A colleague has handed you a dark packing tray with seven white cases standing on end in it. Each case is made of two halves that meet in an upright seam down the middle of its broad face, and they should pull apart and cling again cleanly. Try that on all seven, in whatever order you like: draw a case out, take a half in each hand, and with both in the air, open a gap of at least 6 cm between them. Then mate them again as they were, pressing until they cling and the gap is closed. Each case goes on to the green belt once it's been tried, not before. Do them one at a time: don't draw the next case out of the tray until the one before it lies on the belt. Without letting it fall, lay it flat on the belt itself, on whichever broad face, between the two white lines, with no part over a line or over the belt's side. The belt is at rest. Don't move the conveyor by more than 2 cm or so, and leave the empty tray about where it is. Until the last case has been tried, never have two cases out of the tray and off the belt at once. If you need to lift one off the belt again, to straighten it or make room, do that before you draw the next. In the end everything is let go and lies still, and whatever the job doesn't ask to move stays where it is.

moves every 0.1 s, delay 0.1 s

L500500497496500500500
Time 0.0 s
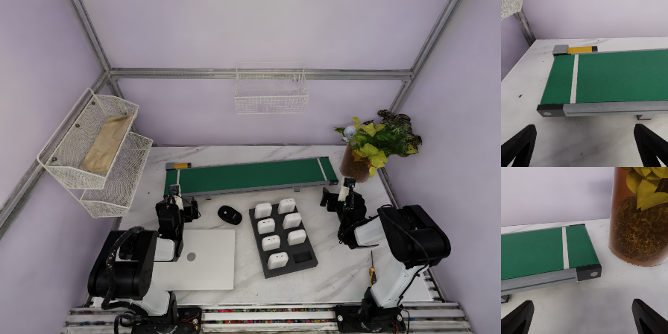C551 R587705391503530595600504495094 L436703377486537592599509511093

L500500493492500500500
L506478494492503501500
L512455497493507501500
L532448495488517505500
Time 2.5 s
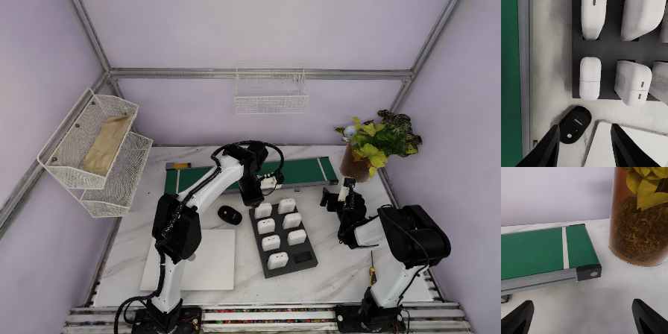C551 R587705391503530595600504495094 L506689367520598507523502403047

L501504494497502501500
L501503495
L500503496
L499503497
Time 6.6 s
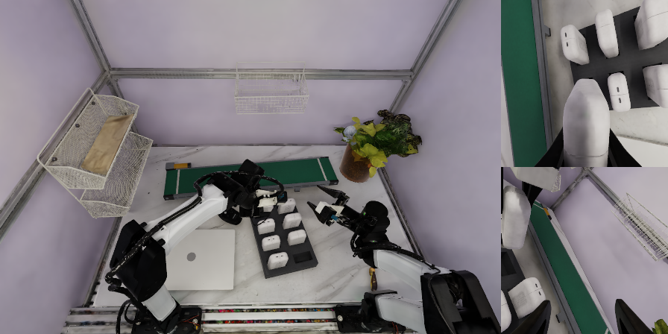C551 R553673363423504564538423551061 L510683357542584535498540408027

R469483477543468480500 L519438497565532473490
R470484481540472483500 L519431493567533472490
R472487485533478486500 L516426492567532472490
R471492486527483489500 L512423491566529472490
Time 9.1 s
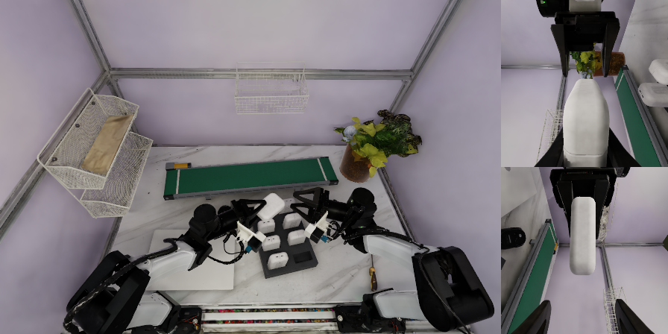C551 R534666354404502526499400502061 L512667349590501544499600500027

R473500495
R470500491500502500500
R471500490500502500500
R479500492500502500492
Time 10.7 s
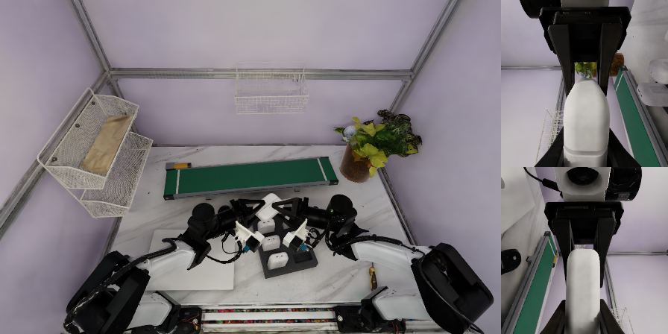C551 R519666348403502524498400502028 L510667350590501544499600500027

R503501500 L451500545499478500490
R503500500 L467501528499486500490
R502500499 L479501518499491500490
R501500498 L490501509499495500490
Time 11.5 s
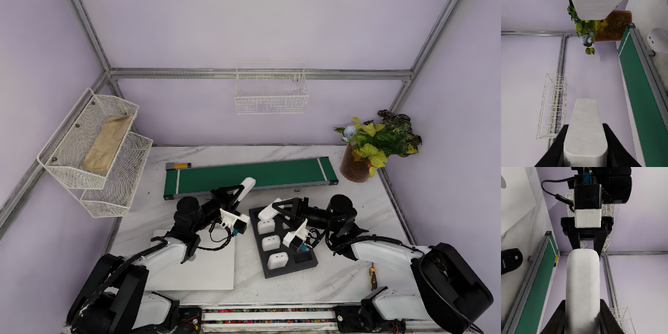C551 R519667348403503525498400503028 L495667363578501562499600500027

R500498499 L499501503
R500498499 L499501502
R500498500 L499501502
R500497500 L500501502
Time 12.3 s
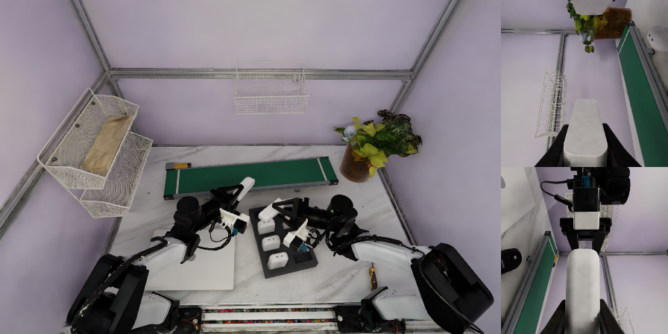C551 R519667348403502525498400502028 L495667363577501563499600499027

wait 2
L507499496500503500490
L512499492500505500490
L523500484500508500490
L531501477500511500490
L534501474500513500490
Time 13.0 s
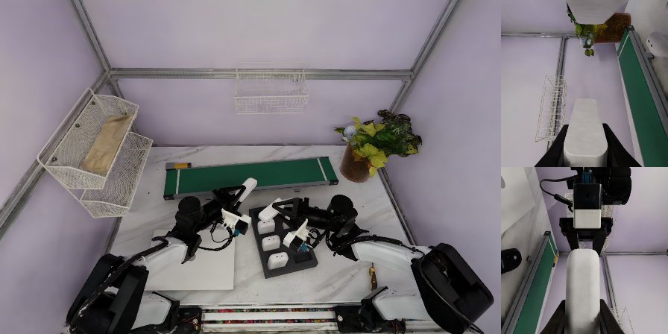C551 R519667348403502525498400502028 L500667360581501559499600499027

L530501475500512500490
L524501479500510500490
L521501481500508500490
L516501485500507500490
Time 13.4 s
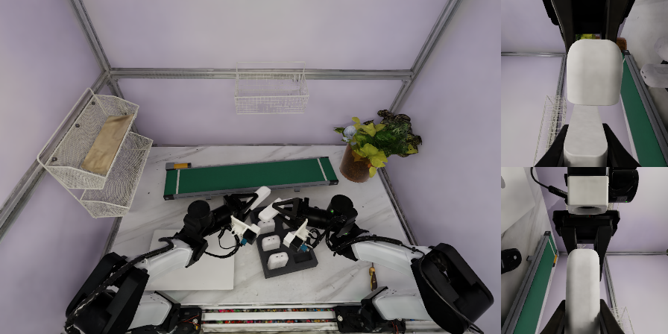C551 R519667348403502525498400502028 L508667354586501550499600499027

L514501486500506500490
R500500502500501500490 L517501482500509500490
R501500504500503500490 L521501475500512500490
R502500506500504500490 L523501471500514500490
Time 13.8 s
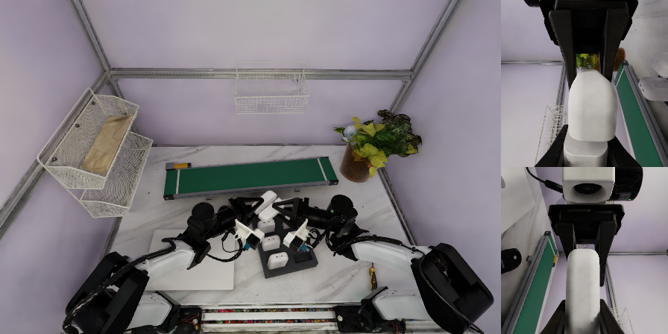C551 R520666348403502524499400502028 L511667350589502546499600499027

R502501508500505500490 L526500466500516500490
R501501508499505500490 L527500463501518500490
R501501508499505500490 L529500459501520500490
R500501509499505500490 L525500462501519500490
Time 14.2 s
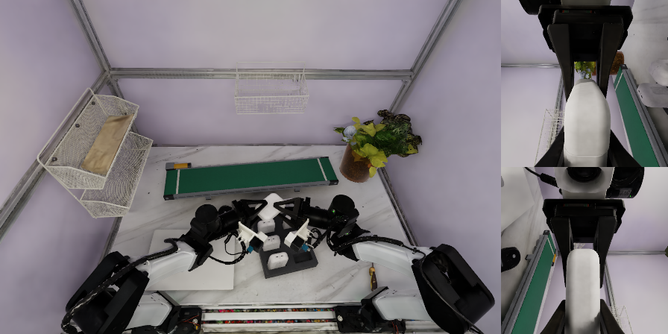C551 R520666348403502525499400502027 L513667349589502546499600499027

R500501509499505500490 L524500463501519500490
R499501509499506500490 L524500463501519500490
R499501509499506500490 L523500463501519500490
R499501509499506500490 L523500463501519500490
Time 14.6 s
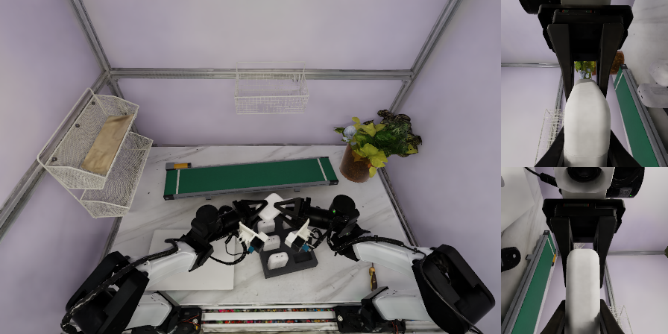C551 R521666348403501525499400501027 L514667349589502546499600499027

R498502509499506500490 L523500463501520500490
R498501510499506500490 L523500463501520500490
R498501510499506500490 L523500463501519500490
R497501505499503500490 L510500481501511500490
R496501500499499500490 L497500500501503500490
R496502500 L494500503501502500540
R496502500 L492500505501501500540
R496501501 L496502503500500501540
R496501501 L500504500499500501527
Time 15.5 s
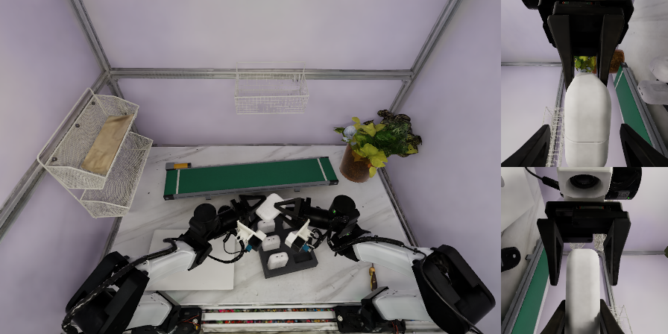C551 R521666348403501525499400501027 L511667350588502547499600499072

R496501501 L500511501491495502520
R496500501 L497518503484490503508
R498498502 L496516503473482501500
R499497502 L496511500465476499500
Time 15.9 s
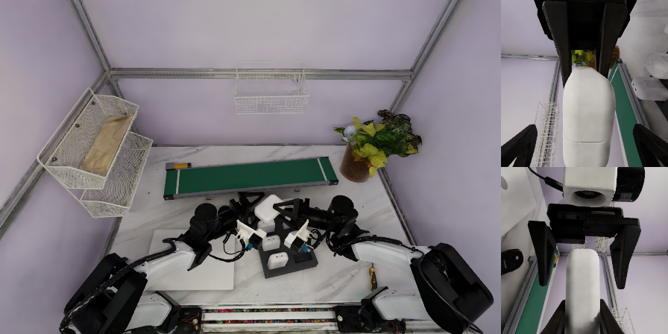C551 R520667347403502524498400503027 L511669351585507551498600490091

R499496502 L495509498455470497500
R500497501 L491513498448465496500
R500498501 L490523496441464497500
L489531492436464497500
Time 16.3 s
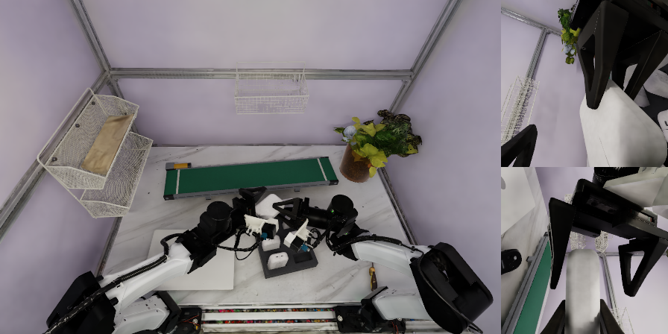C551 R520666348403502524499400502027 L513664350573524565511589455091

R500502501 L491529488435464496500
R500504500 L492527484434464496500
R500505499 L491525483438465497500
R500505499 L489525480441467497500
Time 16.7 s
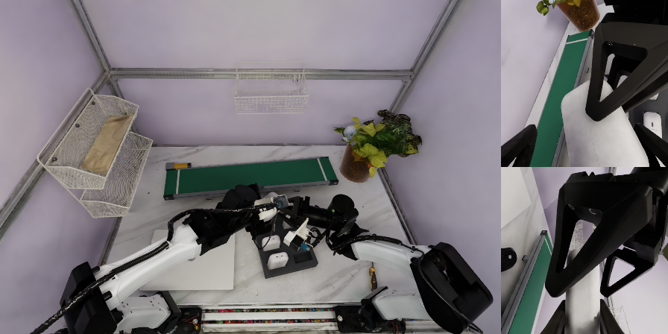C551 R520665348403500525500400501027 L515664349553562558541541419092

R500505498 L491522482452473497500
R500504498 L494518485462479497500
R500502498 L495515490474485498500
R500502499 L498510494483490498500
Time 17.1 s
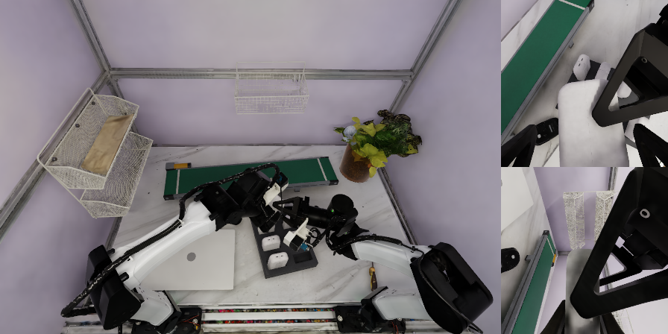C551 R520666348403501525499400503027 L515665348545578544563508422092

L498509494490495500500
L499508495493498501500
L499508496495500501500
L500508496496501501500
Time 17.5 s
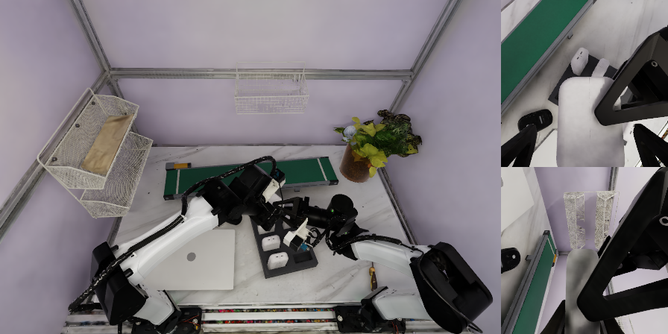C551 R520666348403502525499400502027 L515665347544580541567502426092

L500507497497501501500
L500507497497502502500
L500507497498501502500
L500505498
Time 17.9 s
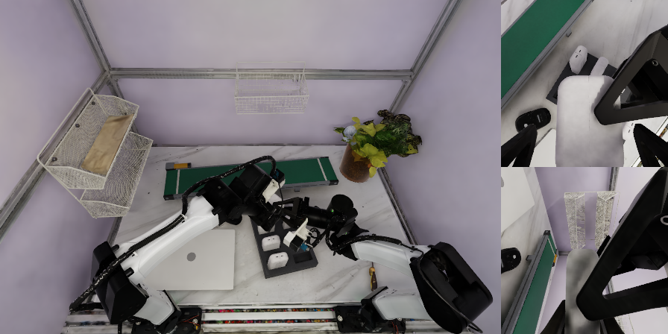C551 R520667348403502525499400503027 L515667346543581539567501426092

L500502499
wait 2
L501503498
L502506497
L501506497
L500506498
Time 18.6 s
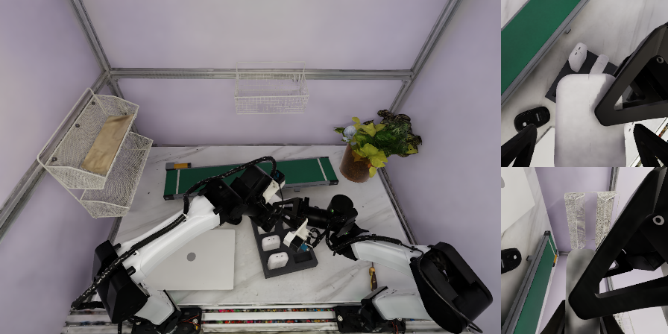C551 R520667348403502525499400503027 L514668346542582539567501426092

L501503498
L502501499
L502501499501500499460
L502500499501500499460
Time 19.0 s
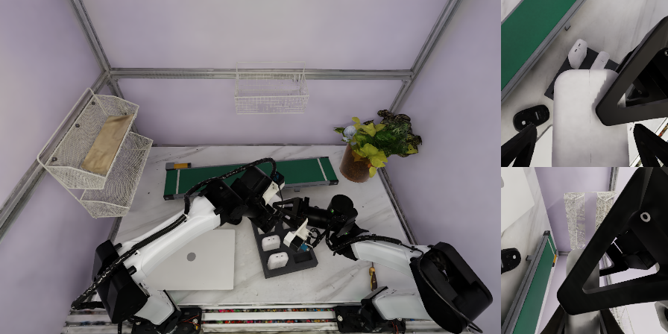C551 R520667348403502525499400502027 L514669346542582538567501426083

L502500499501500499471
L500500501502500499485
L500500501502500499485
L500499501502500500485
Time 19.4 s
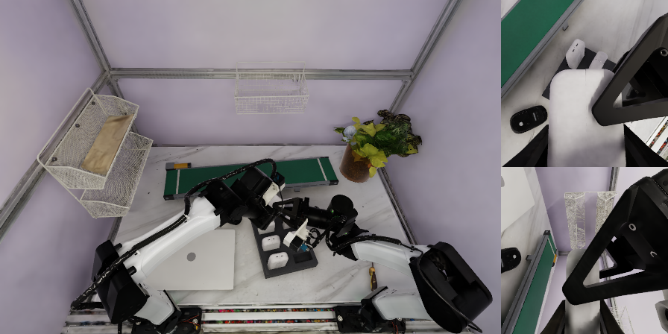C551 R520667348403502525499400502027 L515669345543582538566500425060

R500498500499500500539 L500498501
R500498500499500500539 L500498501
R506498501499500500526 L497498505501498500490
R511498503 L493499508501497499490
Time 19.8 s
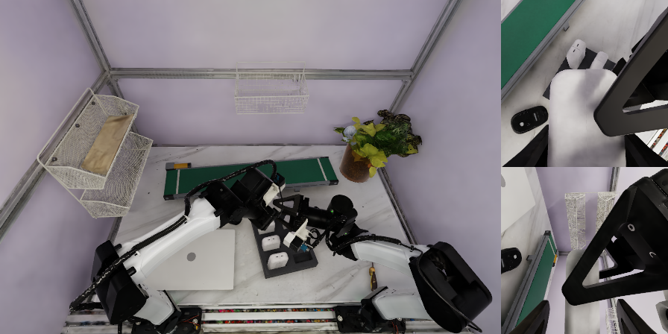C551 R520667348403502524498400502064 L515669346543582539566501425060

R527498511500503500500 L483501518501492498490
R542500519499506500500 L473503526501489498490
R554502524499508499500 L459504540501482498490
R557504523498509499500 L451503547502479497490
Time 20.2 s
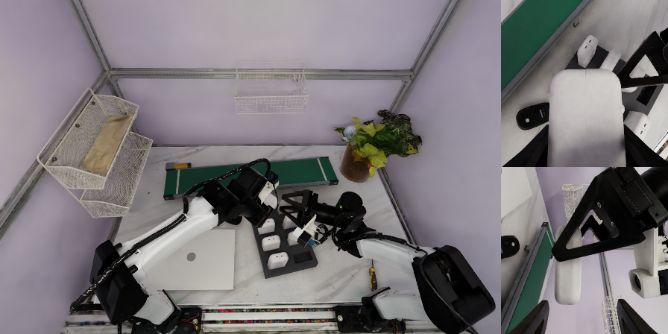C551 R531665354405501531499400501065 L507672352538583542574501432060

R550505518498508499500 L444505552503476497490
R543506513498507499500 L441507554503475497490
R529507507497504500495 L440508554503474498490
R521506505497503500495 L441510556502474498490
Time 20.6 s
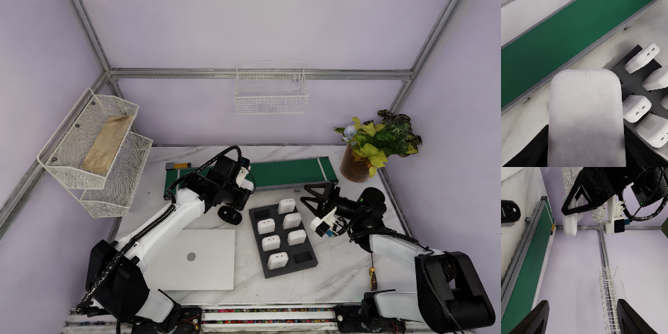C551 R545665361408501540499400500064 L490675366527582551588502452060

R511505502 L441515557501474499490
R506506501 L440516557500474499490
R504506501 L440511559502474498490
R503506501 L441505561505474498490
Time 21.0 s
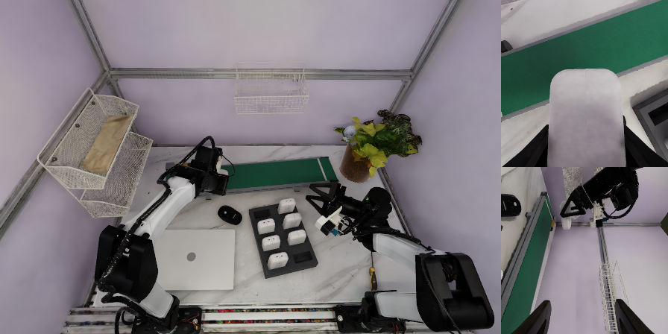C551 R548665361409500541500400500061 L468684384508583555598502482060

R503506502498502500500 L445507557506476498490
R504506502498502500500 L450511551505479498490
R504506502498502500500 L462517537504485498490
R503505502 L471520527504489498490
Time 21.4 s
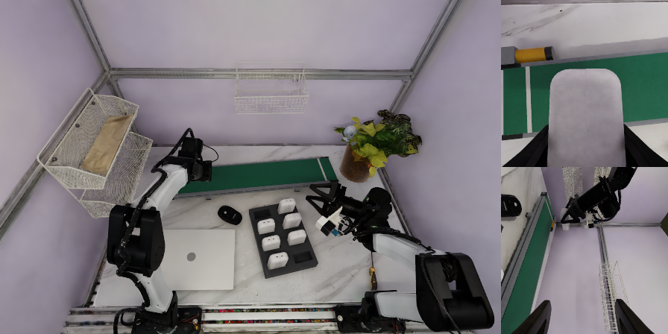C551 R549666362409501541500400501061 L451690399496582557600502504060

R501504501 L482518515503494498490
R500502500 L488518506501497498490
L492515503
L495510503
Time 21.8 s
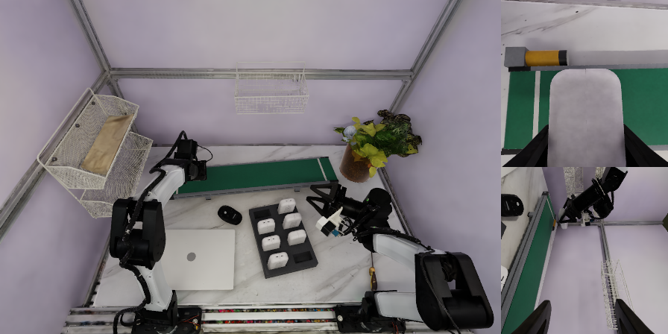C551 R549666362409501542500400502061 L447694401494581558600502508060

L496506504
L497505504
L497506503
L496506502
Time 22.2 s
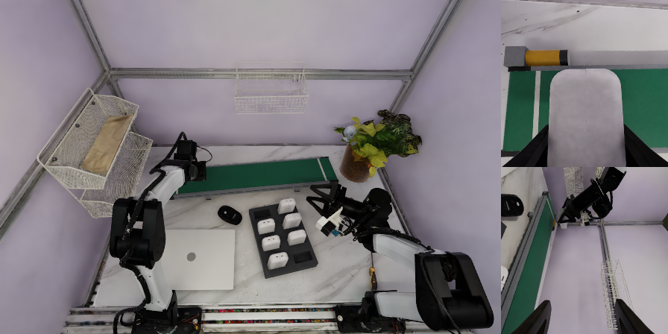C551 R549666362409501542500400502061 L447694402494581558600501509060

L497505502
L499503501
hold
hold
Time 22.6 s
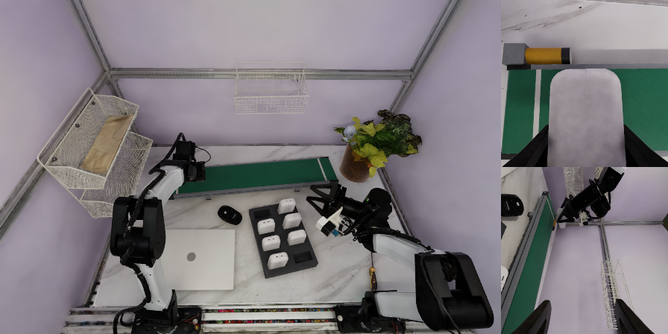C551 R549666362409501542500400502061 L446696402494582557600501509060

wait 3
L496501503
L492503504501500500490
L486511505
L483519505
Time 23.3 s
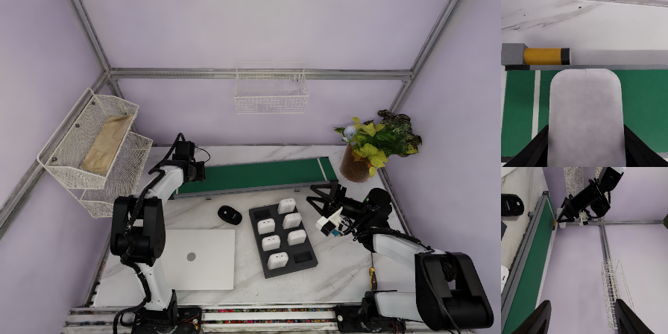C551 R549667362409501542500400502061 L445697403495581558600499510060

L488526502
L494529499
L500524498
L500518500500502502490
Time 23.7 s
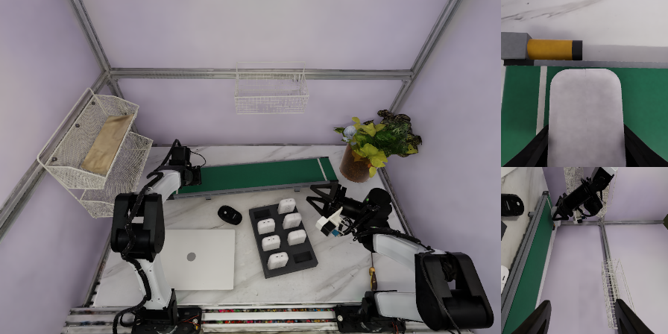C551 R549667362409501542500400502061 L441705403494582557599499511060

L500511501
L500508500
L500506498
L500504498
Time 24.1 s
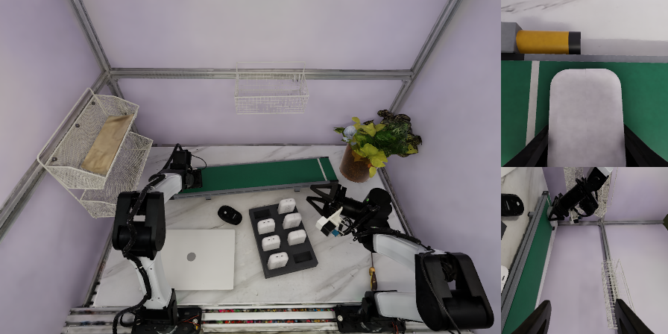C551 R549666362409501542500400502061 L441708403495582557599499511060

L500503497499502502514
L499503497498502502512
L499499492496502502510
L499496488493501502500
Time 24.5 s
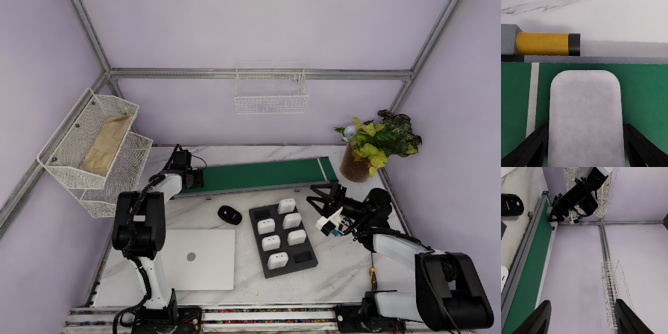C551 R549666362409501542500400502061 L441708403495581558599499511071

L502477485492502501500
L504457484492504501500
L518440478494512501500
L531431469496520501500
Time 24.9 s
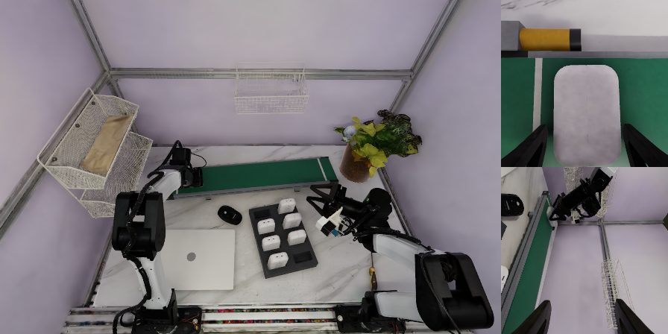C551 R549666362409501542500400502061 L441704401495584553600500509071

L546445457495530502475
L558463449493537504475
L563484443490541505487
L562496440489543506500
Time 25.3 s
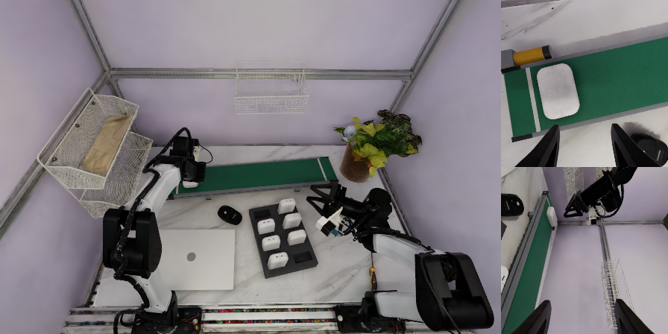C551 R549666362409501542500400502061 L457685391509585552597503478047

L559502436488543507500
L556503435488543507500
L555501435489543507500
L554499435489543507500
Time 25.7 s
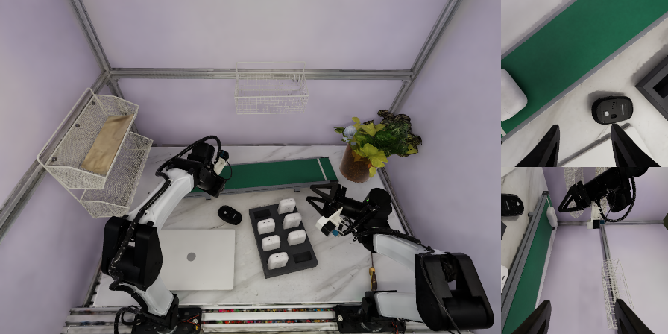C551 R549666362409501542500400502061 L474686377522589540582505443047

L554498437490543507500
L554495439491543506500
L552496448493539505500
L549503454493536505500
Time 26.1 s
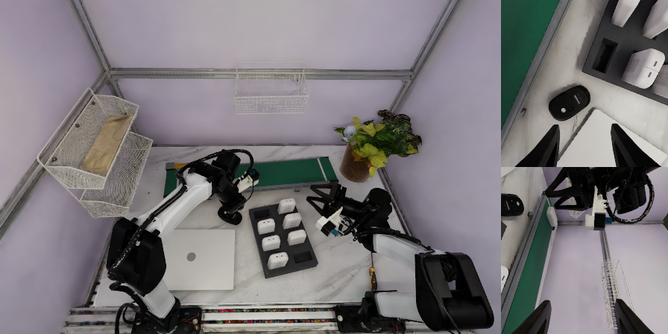C551 R549666362409501542500400502061 L493685361529593522550505414047

L538514466494528505500
L528520475495520504500
L514519483496512503500
L507517488496507502500
